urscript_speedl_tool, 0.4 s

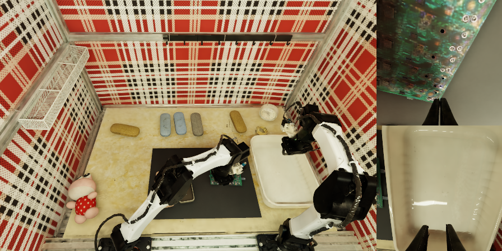R 431 720 452, -2 99 16, 99 0 11, 20. L 147 853 382, -6 100 -2, 30 0 -95, 3. Camera 895, 1 77 64, 100 -1 0

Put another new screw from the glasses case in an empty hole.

speedl(in_tool([0.000, 0.000, 0.000, 0.00, 0.00, 0.00]), a=5) # right
rq_move(200) # right
speedl(in_tool([-0.001, -0.016, 0.024, 0.00, 0.00, 0.00]), a=5) # left
rq_move(255) # left
